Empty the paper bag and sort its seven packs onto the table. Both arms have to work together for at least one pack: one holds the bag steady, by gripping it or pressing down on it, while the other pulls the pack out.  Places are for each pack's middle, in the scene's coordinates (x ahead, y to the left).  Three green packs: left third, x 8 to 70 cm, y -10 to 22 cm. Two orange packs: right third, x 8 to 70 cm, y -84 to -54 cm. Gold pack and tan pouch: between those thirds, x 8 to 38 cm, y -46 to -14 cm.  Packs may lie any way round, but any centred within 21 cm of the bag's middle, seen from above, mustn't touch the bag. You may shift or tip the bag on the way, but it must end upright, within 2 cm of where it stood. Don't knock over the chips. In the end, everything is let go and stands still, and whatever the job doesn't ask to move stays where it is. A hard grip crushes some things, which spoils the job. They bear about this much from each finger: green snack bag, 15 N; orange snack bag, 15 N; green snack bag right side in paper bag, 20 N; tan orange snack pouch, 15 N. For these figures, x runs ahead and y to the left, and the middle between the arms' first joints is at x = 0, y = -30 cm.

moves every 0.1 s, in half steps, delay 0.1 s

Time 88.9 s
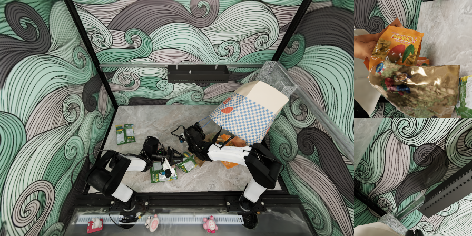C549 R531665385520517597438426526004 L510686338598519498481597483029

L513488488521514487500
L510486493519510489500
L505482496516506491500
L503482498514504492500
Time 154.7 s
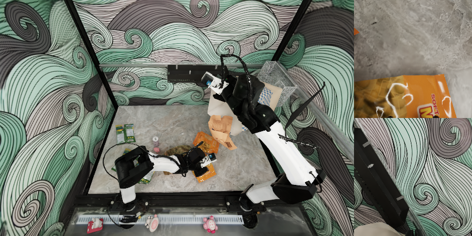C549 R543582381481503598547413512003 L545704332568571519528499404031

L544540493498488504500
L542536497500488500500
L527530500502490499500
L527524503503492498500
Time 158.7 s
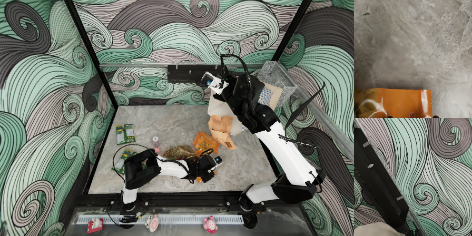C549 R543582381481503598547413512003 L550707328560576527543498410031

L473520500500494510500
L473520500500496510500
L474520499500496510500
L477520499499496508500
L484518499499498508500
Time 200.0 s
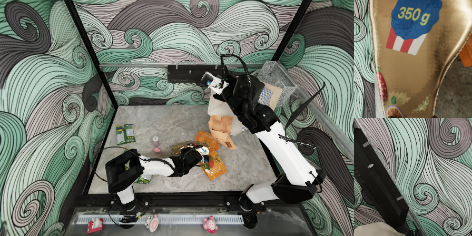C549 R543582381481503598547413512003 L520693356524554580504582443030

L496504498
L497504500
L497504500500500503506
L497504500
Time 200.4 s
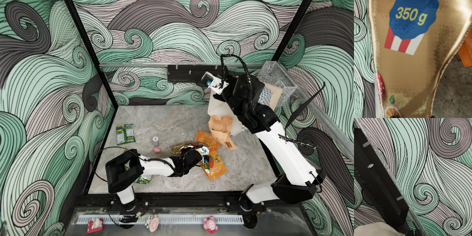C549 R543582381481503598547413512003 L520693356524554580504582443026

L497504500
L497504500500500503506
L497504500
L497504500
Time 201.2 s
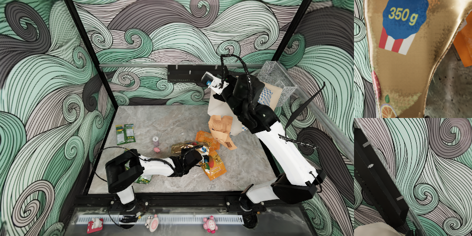C549 R543582381481503598547413512003 L520693356524554580503582443018

L497504500
L499504498
L499502498500500500506
hold
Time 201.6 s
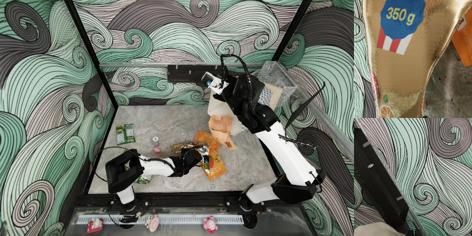C549 R543582381481503598547413512003 L520693356524555580503582443014

hold
L500500500500500500506
hold
hold
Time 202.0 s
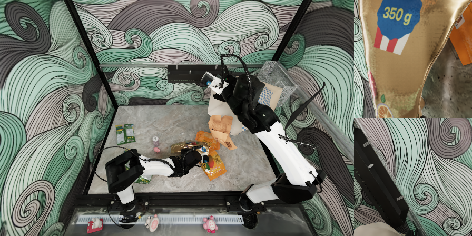C549 R543582381481503598547413512003 L519694355524555580503582443011

hold
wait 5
L499496506512500496514
L500492510524502495512
L500484517536502491524
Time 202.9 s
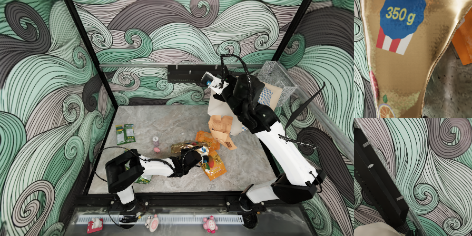C549 R543582381481503598547413512003 L519694355524554581502583444018

L505470524545500487516
L514460527548500485517
L517462527550500483509
L520464525545500484505
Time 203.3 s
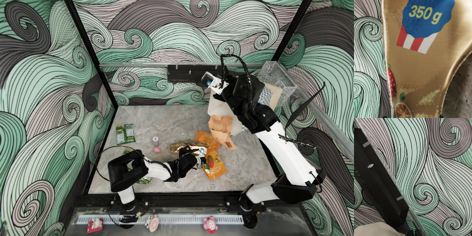C549 R543582381481503598547413512003 L517694358525538589503591460043

L518466521541500482500
L519466519531500482500
L515468514524502482500
L513472511517502485500
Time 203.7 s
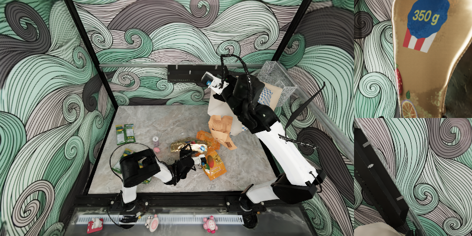C549 R543582381481503598547413512003 L519693360527523594505597475046

L509480506510502490500
L508490501507502492500
L507496502504502495500
L507498502504502495500
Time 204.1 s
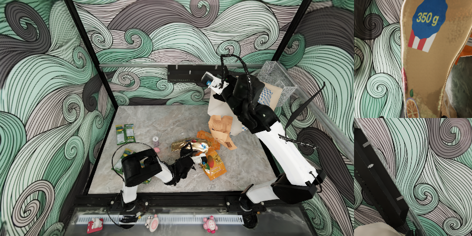C549 R543582381481503598547413512003 L520690361528518594508598479046

L506500501
L506500501
hold
hold
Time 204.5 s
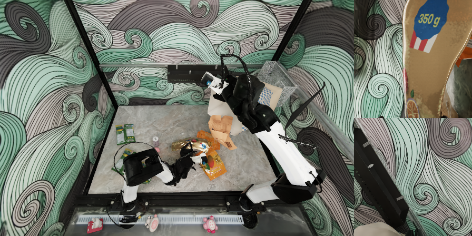C549 R543582381481503598547413512003 L520690361528516595510598481046

hold
hold
L502508499500500500495
L500516497500500500495
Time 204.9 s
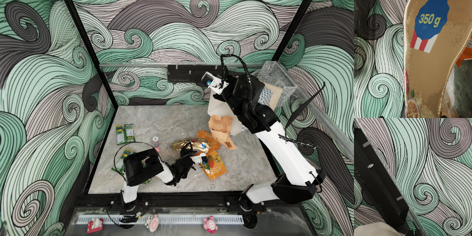C549 R543582381481503598547413512003 L520690361528515595510598481045

L500524497498500501493
L501526494498500501493
L501520494500500500493
L501516494499500498493
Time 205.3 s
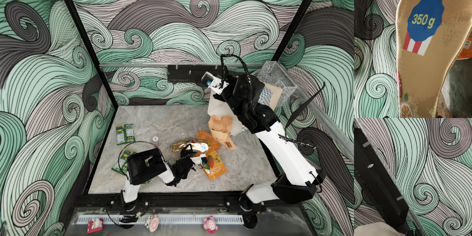C549 R543582381481503598547413512003 L520693361528516595510598481036

L499508496499500498493
L499502496499500498493
L487498482497498500493
L474498467494498499493
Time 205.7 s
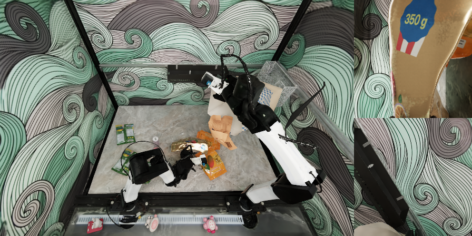C549 R543582381481503598547413512003 L520694361528516595509598481027

L464496454493496500493
L460486452493494498493
L460484452495490496493
L455492451493490498493
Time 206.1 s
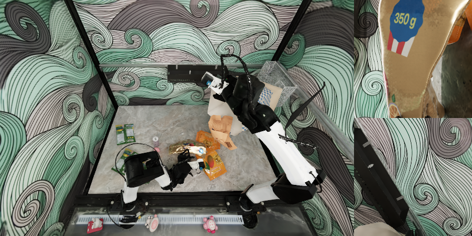C549 R543582381481503598547413512003 L516695355529519594508597478017

L449502448491488501494
L444506444490488503495
L446506446490488503495
L446510450491488504500
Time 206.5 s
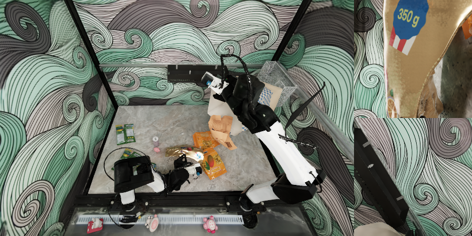C549 R543582381481503598547413512003 L511694346528522593509596474009

L449516461492488506500
L458518473493488508500
L460520479493490508500
L462520478494490509500
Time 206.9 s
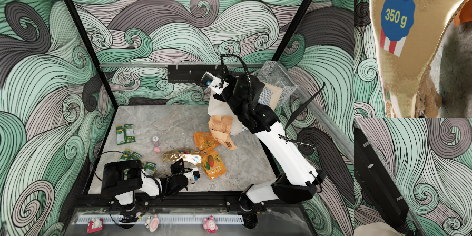C549 R543582381481503598547413512003 L507694340526524593511595472008

L462520478494492509500
L462522478495492511500
L463522480495494511500
L463522480495494511500
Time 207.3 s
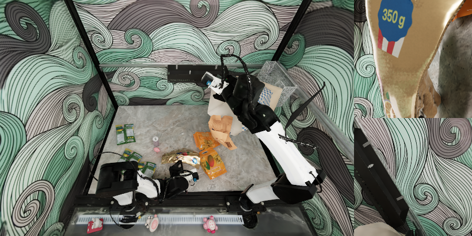C549 R543582381481503598547413512003 L505694338525525594513595471008

L464524482494494512500
L465522486494494512500
L469522491495496511500
L472522493497496512500
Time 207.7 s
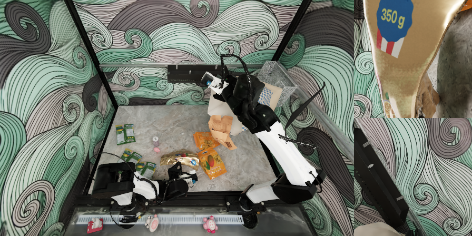C549 R543582381481503598547413512003 L503694336524526594514594470008

L475522493497496512500
L476522495497496512500
L476520495497498512500
L478520497498498514500
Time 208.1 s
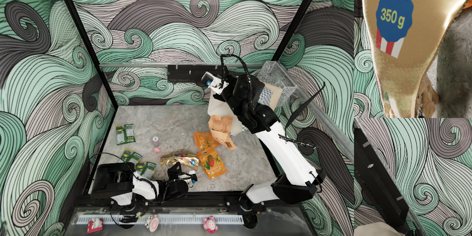C549 R543582381481503598547413512003 L503694335523526594515594470008

L480518497498498514500
L483518497498500514500
L487516499498500511500
L492512499499500508500
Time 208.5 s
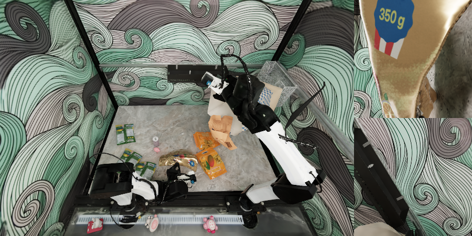C549 R543582381481503598547413512003 L501695335521527594512595470008

L497506500
hold
hold
L506500501
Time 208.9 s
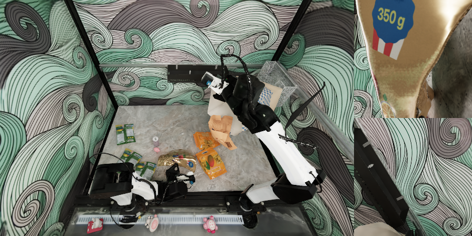C549 R543582381481503598547413512003 L500697335520528594509595469008

L506498501
L506498501
L506498498
L506498498
L506498501
L504498502
L506498501
L506498498
L504498499
L504498499
L504498499
L504494502499502498508
L502490503499502498508
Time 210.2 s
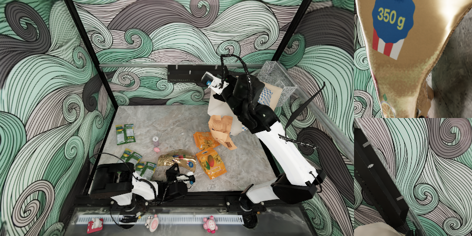C549 R543582381481503598547413512003 L500697335520529594508595469009

L501492504502500499524
L493490508504496499519
L490500507506494498527
L488512507507494500517
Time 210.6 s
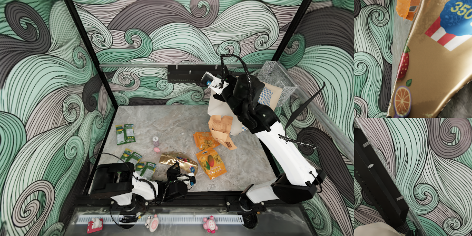C549 R543582381481503598547413512003 L501698334524532592508594466037

L486524505506494501521
L489526505503494500513
L495522506503494498509
L496522508502492493500
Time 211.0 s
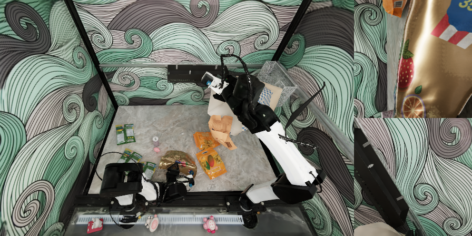C549 R543582381481503598547413512003 L500705334523534591504593464062

R500488500 L495524506501492494500
R500478500 L492524506500492497500
R500468500 L489502488502494496500
R497468502 L486484473505494496500
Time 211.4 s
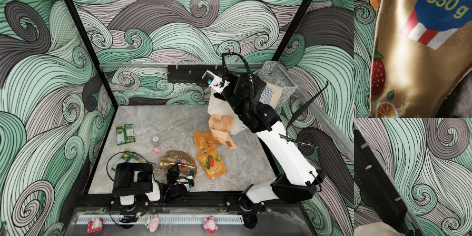C549 R544579381481501598548413511003 L500711334523536591506592462063

R496478505 L485456466498494497500
R496486508492500496497 L484434465492494496500
R496492508492500496497 L491408481484490492495
R495494506492500496497 L494408492478492494495
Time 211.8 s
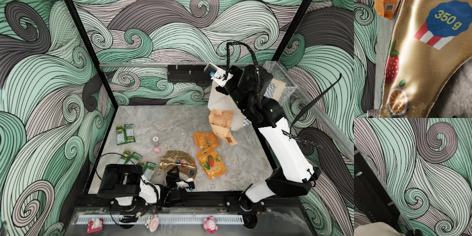C549 R544572380481499598550414509003 L501705328526539588514589457062

R495500506491500494497 L488434497478494504493
R493508508491500494497 L500454500472496506493
R493518508491500494497 L512464503466498505493
R493524508492500496497 L538466507462498496493
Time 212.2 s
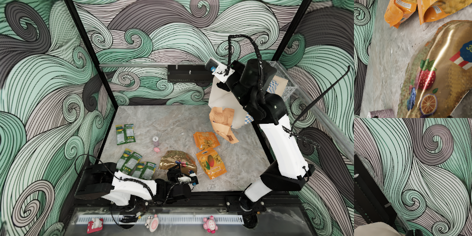C549 R544568380481499598549413509003 L505693327529549582521580444053

R494522509494500495497 L556466509459500488493
R494518509495500496497 L566476509458502486493
R496518508495500496497 L571486510456502487493
R495516506 L573490509455504486493
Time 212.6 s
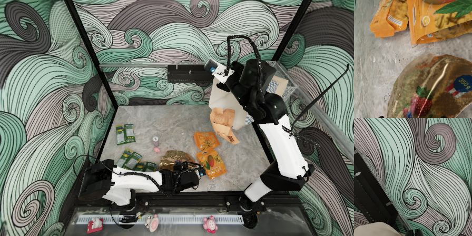C549 R544569380481500598549413510003 L515689329533564569529563428044

R495516506 L575490507455504483493
R496512505 L579492509456504480493
R496508505 L583496511457502479493
L560496508471502487495
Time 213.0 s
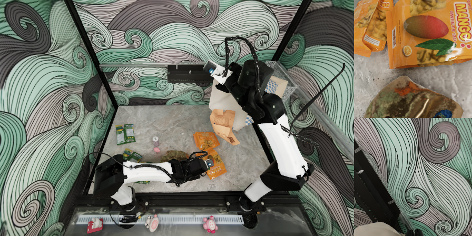C549 R543571381481503598547413512003 L528690331540575552534541415034

L558502512475502486500
L562508517475502486500
L569510527477502485500
L577512531477500482500
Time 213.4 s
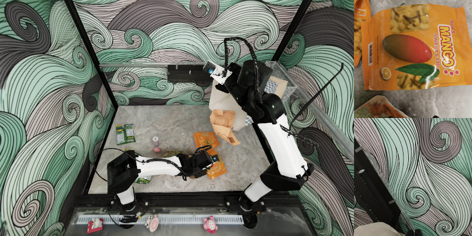C549 R543571381481503598547413512003 L537694332545581538536523409031

L574508527479502481500
L572502527482502479500
L554492523489502481500
L546490519494502485500
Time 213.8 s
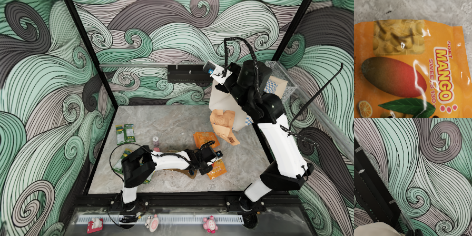C549 R543571381481503598547413512003 L546701335549583526537507408031

L543488518499502488500
L543488521502500489500
L535490521503500490500
L528488522504500492500
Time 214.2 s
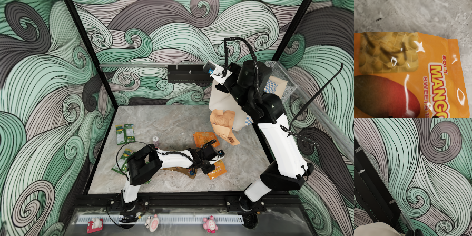C549 R543571381481503598547413512003 L551704336552583521537500407031

L527486523507500492500
L528484524507500492500
L528484524507500492500
L527484523507500492500
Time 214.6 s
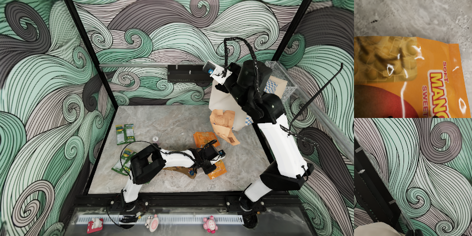C549 R543571381481503598547413512003 L553706336553583519537498407031

L521480522508498494500
L516478518508498494500
L513478518509500496500
L511478519509500496500
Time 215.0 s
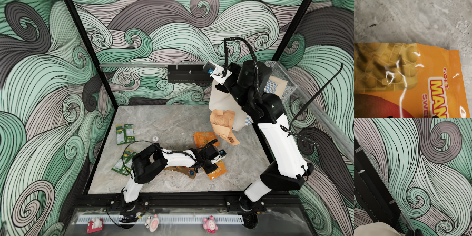C549 R543571381481503598547413512003 L554707337554582519538497407031

L511478519509500496500
L511478519509500496500
L510480517509500496500
L507486512509500499500
L501494509506500501500
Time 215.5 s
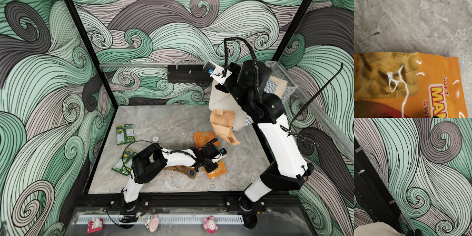C549 R543571381481503598547413512003 L556705338555581520538497407031

L499498506
hold
hold
hold
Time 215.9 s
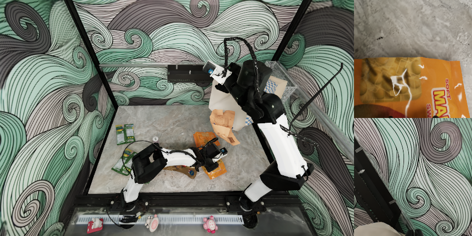C549 R543571381481503598547413512003 L556704339556580522537499407031

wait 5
L496518498
L493536498498500504500
L493554498
L489568495498500507500
